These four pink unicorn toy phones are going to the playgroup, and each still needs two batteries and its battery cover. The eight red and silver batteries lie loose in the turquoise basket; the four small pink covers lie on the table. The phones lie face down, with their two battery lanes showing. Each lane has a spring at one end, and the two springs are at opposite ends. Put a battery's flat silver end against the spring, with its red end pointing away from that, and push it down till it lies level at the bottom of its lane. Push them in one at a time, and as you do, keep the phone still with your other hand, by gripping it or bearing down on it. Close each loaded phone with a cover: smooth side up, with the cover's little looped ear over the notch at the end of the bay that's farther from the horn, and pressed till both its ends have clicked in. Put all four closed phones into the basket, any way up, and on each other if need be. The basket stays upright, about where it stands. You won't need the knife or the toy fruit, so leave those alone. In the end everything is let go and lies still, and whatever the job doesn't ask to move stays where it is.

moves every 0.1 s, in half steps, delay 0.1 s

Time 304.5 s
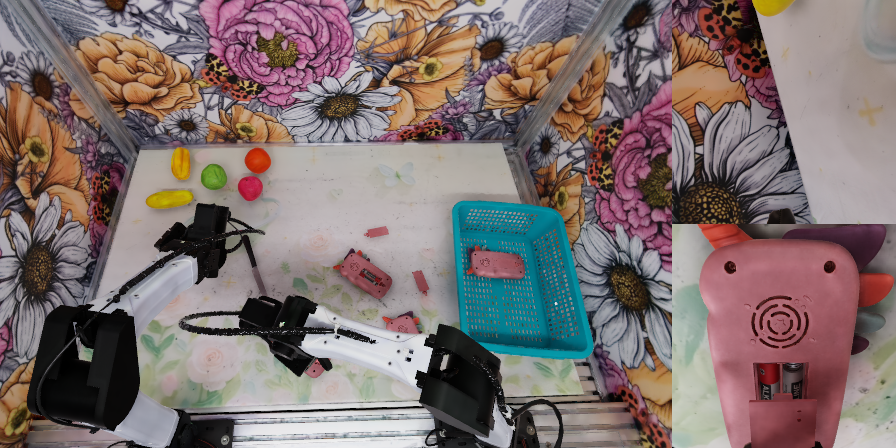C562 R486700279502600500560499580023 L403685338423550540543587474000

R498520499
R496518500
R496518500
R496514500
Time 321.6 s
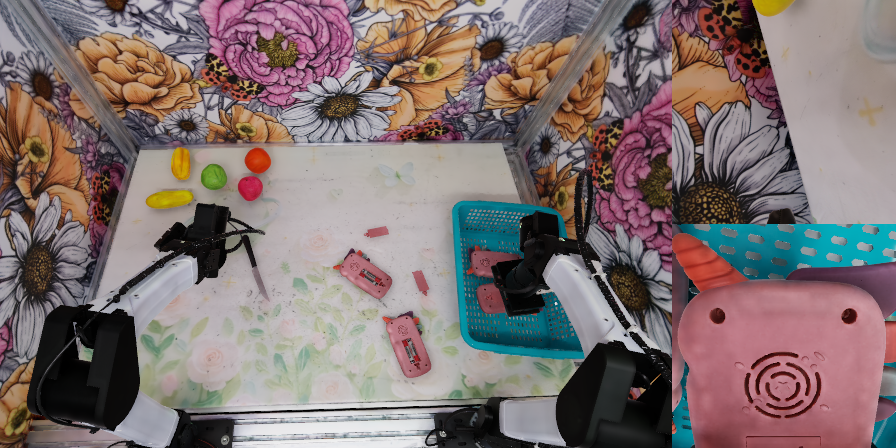C562 R595695308509600502510501401067 L403685338423550540543587474000

R509562494493522493490
R508556491492518495490
R508550488490514494490
R508546488489512495490
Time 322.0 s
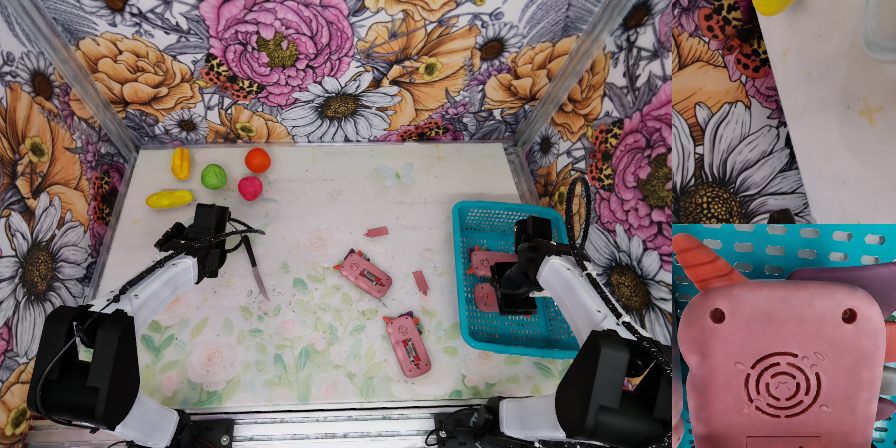C562 R595700310510599503499503400067 L403685338423550540543587474000

R507548485489512495490
R506548483487510494490
R506544480486508496490
R506540480486506496490
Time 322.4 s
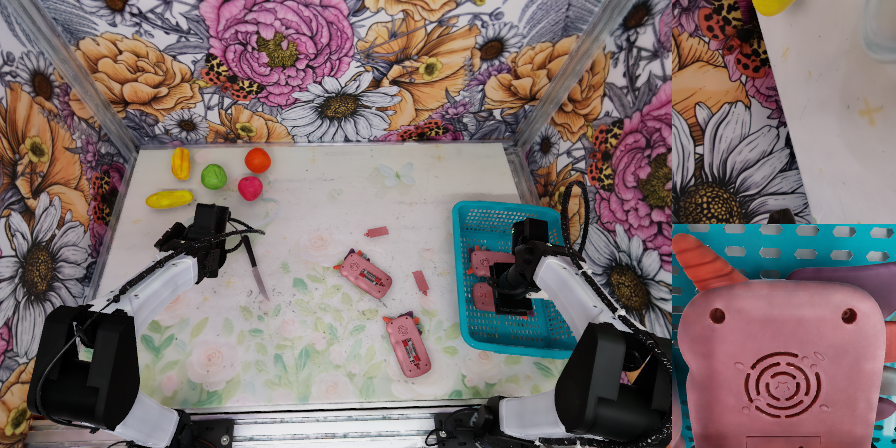C562 R595703310510599503494504400067 L403685338423550540543587474000

R505540482487506494490
R504538479486504496490
R505536477484502495490
R505532477484500495490
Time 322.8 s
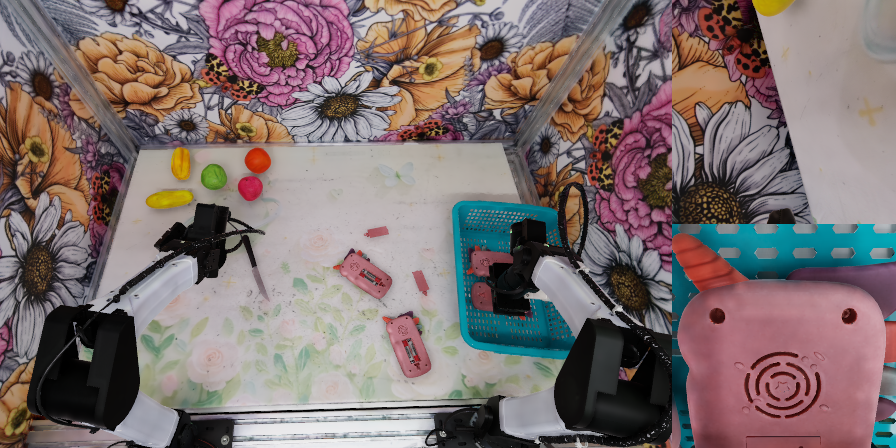C562 R595704311510599503491504400067 L403685338423550540543587474000

R505530477484500495490
R505530477486500496490
R505530477484500495490
R504524479486500496490
